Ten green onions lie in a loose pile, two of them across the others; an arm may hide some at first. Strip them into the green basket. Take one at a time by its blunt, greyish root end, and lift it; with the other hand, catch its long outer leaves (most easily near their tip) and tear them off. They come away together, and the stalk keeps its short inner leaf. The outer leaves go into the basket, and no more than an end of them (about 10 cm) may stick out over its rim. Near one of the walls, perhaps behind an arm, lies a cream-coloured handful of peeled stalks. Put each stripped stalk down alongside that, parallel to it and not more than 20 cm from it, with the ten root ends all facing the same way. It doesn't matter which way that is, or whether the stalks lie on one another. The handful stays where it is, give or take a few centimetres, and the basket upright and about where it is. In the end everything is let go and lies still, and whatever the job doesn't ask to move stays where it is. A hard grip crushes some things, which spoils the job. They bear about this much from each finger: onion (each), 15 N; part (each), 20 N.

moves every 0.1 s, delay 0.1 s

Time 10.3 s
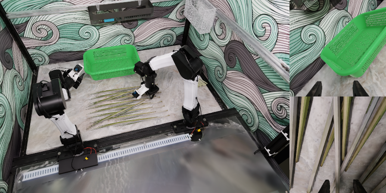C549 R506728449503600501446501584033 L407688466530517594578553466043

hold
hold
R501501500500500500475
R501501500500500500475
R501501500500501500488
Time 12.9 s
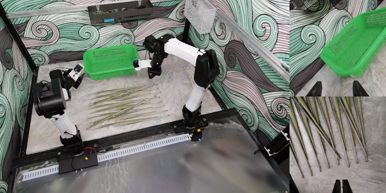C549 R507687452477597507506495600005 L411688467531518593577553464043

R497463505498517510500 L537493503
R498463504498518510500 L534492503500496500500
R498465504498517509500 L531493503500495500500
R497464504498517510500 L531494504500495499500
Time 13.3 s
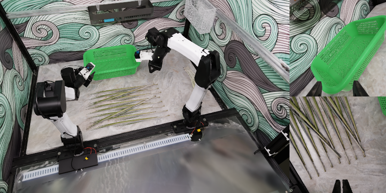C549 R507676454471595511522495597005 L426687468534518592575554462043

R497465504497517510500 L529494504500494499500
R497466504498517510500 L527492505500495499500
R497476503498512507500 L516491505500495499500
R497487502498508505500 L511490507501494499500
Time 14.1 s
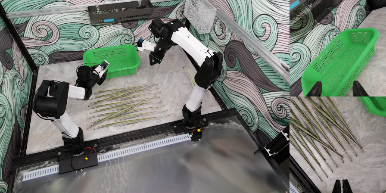C549 R508666455467593515540500592005 L442685469532518593576554464043

R495495504500501503500 L507497505
R496497504 L506496504
R496500503 L507496504
R497502503 L507497504
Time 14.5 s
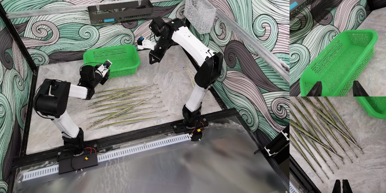C549 R508664455465592515541501591005 L444684470531518594576555465043

R498502503 L506497504
R499501502 L503497503
L501497503
L500497502
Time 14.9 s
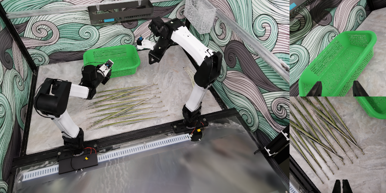C549 R507665456465592515541501591005 L446684470530518594576555465043

L501497502
L501497502
L501497502
L501497502
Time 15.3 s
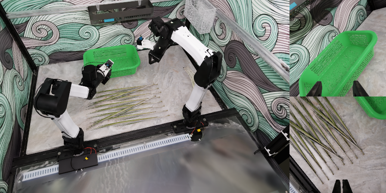C549 R507665456465592515541501591005 L446684471530518594577554466043

hold
hold
hold
hold
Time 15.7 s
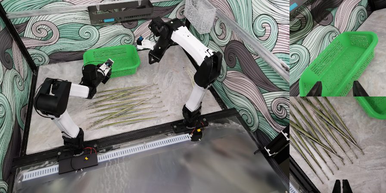C549 R507665456465592515541501591005 L446684471529518594577554466043

hold
hold
R500511499501494498528 L485502498
R500522498501489495528 L470503496
R500528497501486494515 L463505494
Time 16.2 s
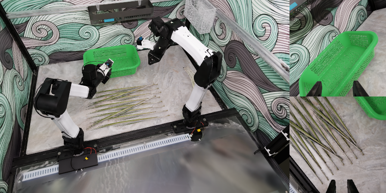C549 R507667456465593514538500592031 L443684472528518594578553466043

R500532495501484493500 L460505489
R500532496502483493500 L465502486502505501500
R500531496502483493500 L468499487503506501500
R499531496502482492500 L468499487503506501500
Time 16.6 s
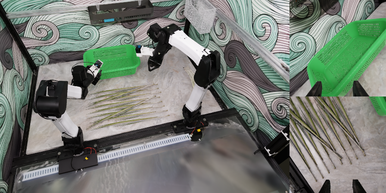C549 R507676455470595509525499597032 L427687471525520595579552468043

R499533496502481492500 L469500486503506502500
R500534497502482491500 L472500486503506502500
R501537496501482490500 L471500486503506502500
R501537496501481490500 L470501486503507502500
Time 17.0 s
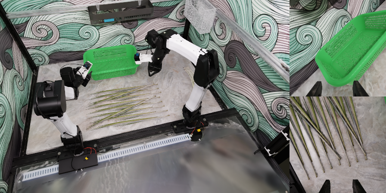C549 R507683454473596506510497599032 L416688469525520595580551468043

R501536496501482491500 L471502487503506502500
R502540496501480490500 L486503490502506502500
R502545495502478488500 L500502494502507502500
R502549494502475487500 L506500495502506502500
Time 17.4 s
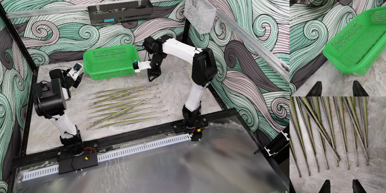C549 R506694453480598503493496600032 L405688467525519595580551468043

R503551494502474487500 L505500496502505502500
R503547495502476488500 L504500497502503502500
R504541496502478489500 L503500497502503501500
R504535496502481490500 L502501497
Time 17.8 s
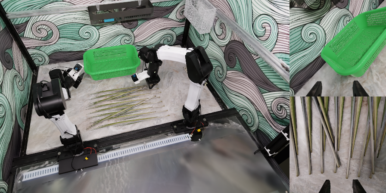C549 R505709451490599500468497595032 L407687467529518594578553466043

R505524496501486492500 L501503497
R506522495500488492500 L500504497
R506520495500490492500 L499504498
R508522493499490492500 L499502499
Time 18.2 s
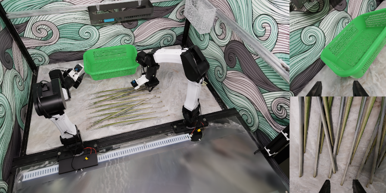C549 R504714452493600502457495590032 L408688466530517594577553465043

R509521491498491492500
R509519491498492492500
R508518492499493492500
R509518491498493492500
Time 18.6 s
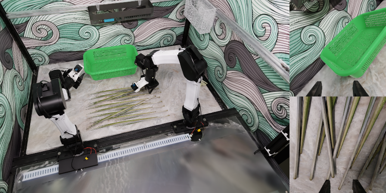C549 R504717452496600502452496587032 L407688466530517594577553465043

R510518491498493492500
R510515491498494493500
R510512491498496494500
R510510491498497494500
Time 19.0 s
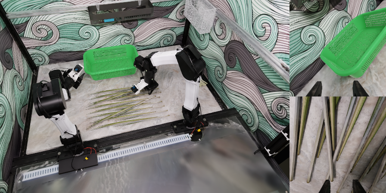C549 R504720451497600503447496585032 L407688466530517594577553465043

R510509491498498494500
R510509491497498494500
R510509491497498494500
R509508492497498495500
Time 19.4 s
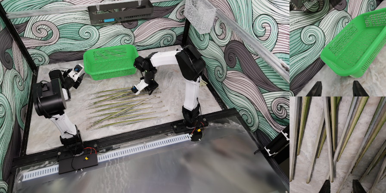C549 R504721451499600502447497585032 L407688466530517594577553465043

R508505493498499496500
R506502495498499497500
R503500497
hold
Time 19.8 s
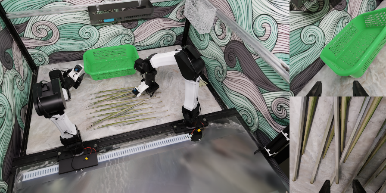C549 R506723449502600500446501584032 L407688466530517594577553465043

hold
hold
R499499501
R499499501
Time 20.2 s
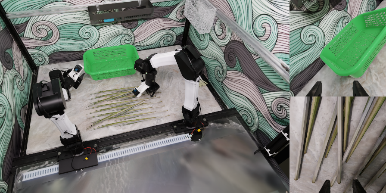C549 R507723449503600500445502584032 L407688466530517594577553465043

R498499502
R498499502
R498499501
R498498502
R498498502
R499498501
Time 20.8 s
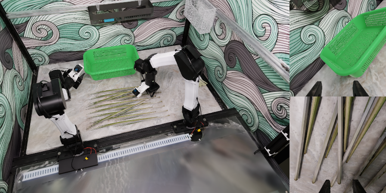C549 R507723449503600500445502584032 L407688466530517594577553465043

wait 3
R500505500
R499510500
R500513500
R501513499
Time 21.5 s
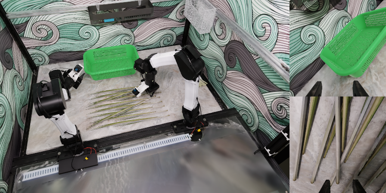C549 R506723450502600501445501584032 L407688466530517594577553465043

R502514498
R501514499
R501516498
R501516498
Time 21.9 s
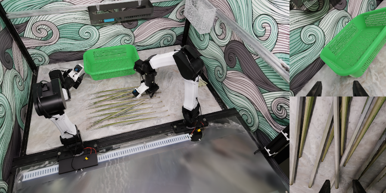C549 R506726449502600500445501584032 L407688466530517594577553465043

R502515498
R501512498
R501509498
R501508498
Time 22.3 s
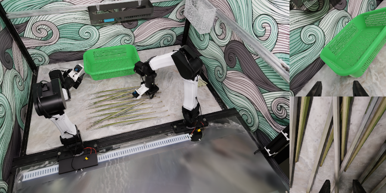C549 R506728449502600500445501584032 L407688466530517594577553465043

R502507498
R502507497
R503507497
R502506497
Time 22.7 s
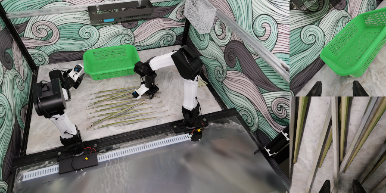C549 R506729449502600500445501584032 L407688466530517594577553465043

R501503499
hold
hold
hold
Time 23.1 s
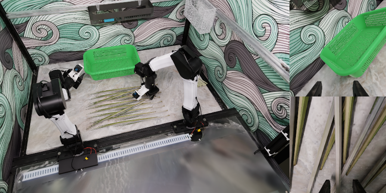C549 R506729449502600500445501584032 L407688466530517594577553465043

hold
R500500499500500500476
R500500499500500500476
R500500499500500500489
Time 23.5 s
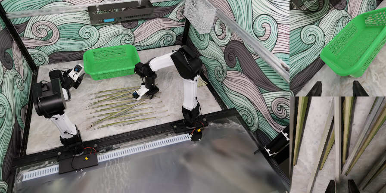C549 R507730448503600499445503584007 L407688466530517594577553465043

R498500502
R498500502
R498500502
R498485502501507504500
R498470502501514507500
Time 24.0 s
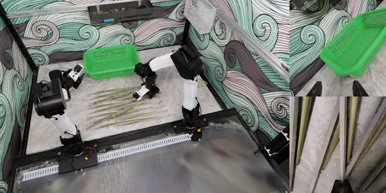C549 R507730448503600499446502584007 L407688466530517594577553465043

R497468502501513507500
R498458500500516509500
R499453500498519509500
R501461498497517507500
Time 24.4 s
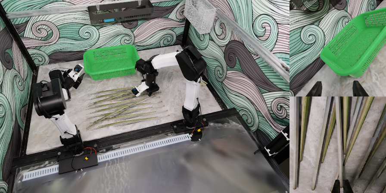C549 R506722449496600502455497589006 L407688466530517594577553465043

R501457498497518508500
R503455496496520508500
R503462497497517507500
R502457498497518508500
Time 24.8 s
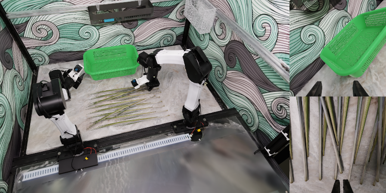C549 R505710451488599503474494596006 L407688466530517594577553465043

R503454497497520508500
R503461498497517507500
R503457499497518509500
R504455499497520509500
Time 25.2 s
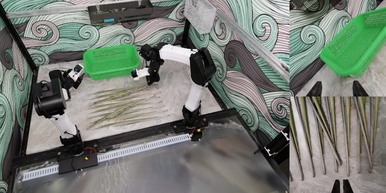C549 R505700452482598504489493599006 L407688466530517594577553465043

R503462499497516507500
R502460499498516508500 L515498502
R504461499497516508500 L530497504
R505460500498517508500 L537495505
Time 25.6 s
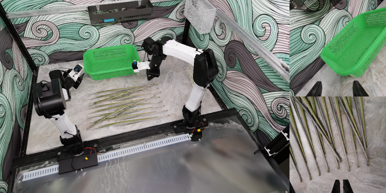C549 R505690453477597506505495600006 L411688466530518594577553465043

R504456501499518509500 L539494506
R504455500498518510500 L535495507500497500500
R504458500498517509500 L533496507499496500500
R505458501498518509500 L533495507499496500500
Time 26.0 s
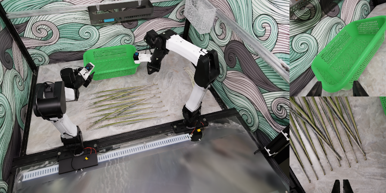C549 R506679455471595510522496598006 L426687467534518592576553462043

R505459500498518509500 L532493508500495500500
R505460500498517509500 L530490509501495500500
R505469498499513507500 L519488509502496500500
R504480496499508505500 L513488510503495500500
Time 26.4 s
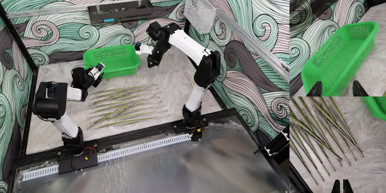C549 R506670457466593515536499593006 L437687468533520592575553461043

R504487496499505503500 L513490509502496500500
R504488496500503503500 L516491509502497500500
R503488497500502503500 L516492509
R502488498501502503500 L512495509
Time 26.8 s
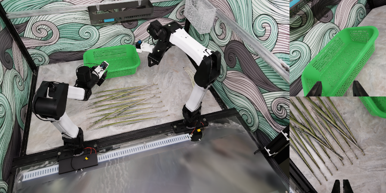C549 R506670456467593514539500592006 L441685469531518593576554464043

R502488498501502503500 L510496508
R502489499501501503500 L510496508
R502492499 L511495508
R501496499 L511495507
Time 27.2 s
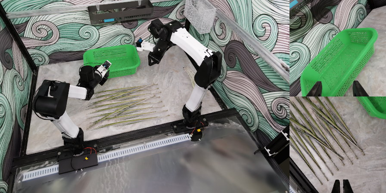C549 R507667456465593515540501592006 L444685469530519594576554465043

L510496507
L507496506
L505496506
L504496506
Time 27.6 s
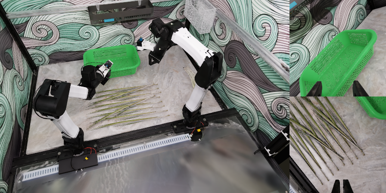C549 R507666456464592515540501591006 L445685470529519594576555465043

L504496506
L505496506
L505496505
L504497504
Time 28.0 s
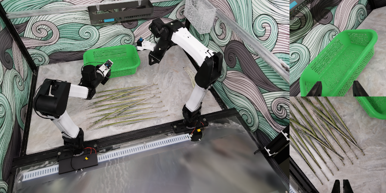C549 R507666456464592515540501591006 L446684470529519594576555465043

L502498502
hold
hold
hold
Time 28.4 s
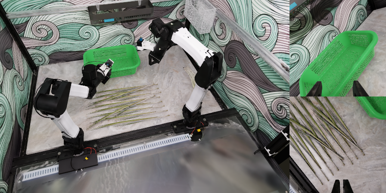C549 R507666456464592515540501591006 L446684471529518594576554466043

hold
R500511499501495498527 L485501498
R500522498501490495527 L471503496
R500527498501487494514 L463504494
R499528499502485493500 L461505490
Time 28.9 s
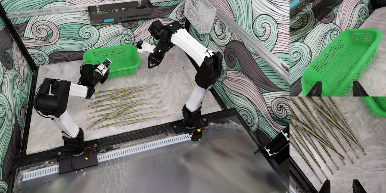C549 R508670455466593512537501593032 L441685472527519594578554467043

R497529500503483494500 L464502487501504500500
R497530500503483493500 L469499486502505501500
R498532500503482492500 L468500486503506501500
R498533501503481492500 L469502485503506501500
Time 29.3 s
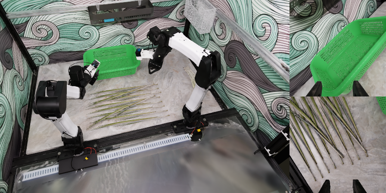C549 R507679453470595507520499598032 L425686471525520595579552468043

R498533501502483492500 L470503486502506501500
R499534501502482491500 L471503486502506502500
R499534501503482491500 L470504487502507502500
R500533500503483491500 L472506487501507502500
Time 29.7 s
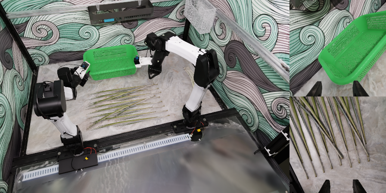C549 R507687453475597504506497600032 L413687469525518595580552469043

R500538499502481490500 L486507490501507501500
R500542499502478489500 L500504493501507501500
R501547499502476488500 L506500495501506502500
R502549499503475487500 L506500496501504502500
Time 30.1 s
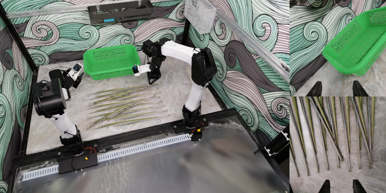C549 R506700451484599500484497599032 L406688467527518595579552467043

R502545499503476488500 L505500496501503502500
R502540500503478489500 L503500497501503501500
R502533500503481491500 L502501497
R503523500502487493500 L502501497
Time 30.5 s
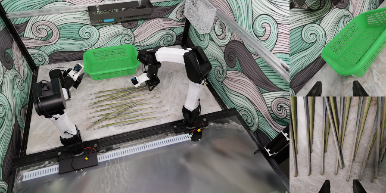C549 R505712450492600500463498593032 L407688467529518594578553466043

R504520500501489494500 L501501498
R504519499501490493500 L500502498
R505521497500491493500 L499502498
R506520496499492492500 L499502499
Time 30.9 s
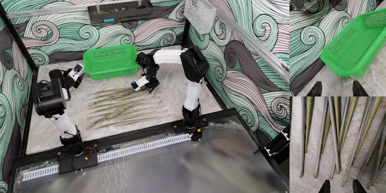C549 R505715451494600501456497590032 L408688466531517594577553465043

R507518496499493493500
R506517497500493493500
R507518496500493493500
R507517496499493493500
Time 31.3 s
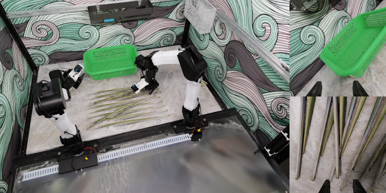C549 R504719450497600502450497586032 L407688466530517594577553465043

R507514496499495494500
R507511496499496494500
R507509495499497495500
R508509495498498495500
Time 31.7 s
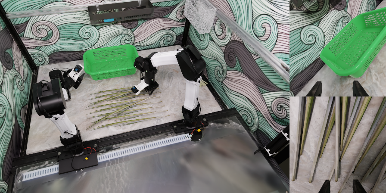C549 R504720450498600502447497585032 L407688466530517594577553465043

R508509495498498495500
R508508495498498495500
R507507496498499495500
R505505497499499496500
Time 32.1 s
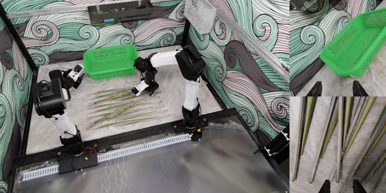C549 R505722450500600501446499584032 L407688466530517594577553465043

R504502497
R503500497
R503500498
R502500499
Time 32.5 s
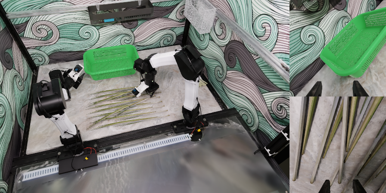C549 R506722449503600501445501584032 L407688466530517594577553465043

hold
hold
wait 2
R499506501500501501500
R498511502500502501500
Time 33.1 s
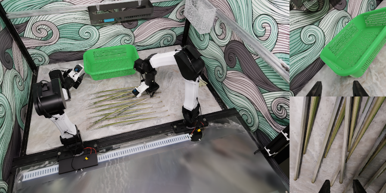C549 R506723449503600500445501584032 L407688466530517594577553465043

R497514503
R495511505501503502500
R494509506501503502500
R493508506501503502500
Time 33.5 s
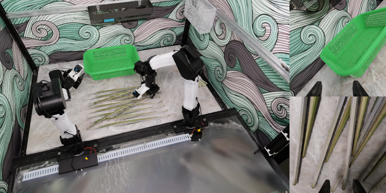C549 R507726448504600499445503584032 L407688466530517594577553465043

R493510506501504502500
R494511505501504502500
R495510505501504502500
R495508505501503502500
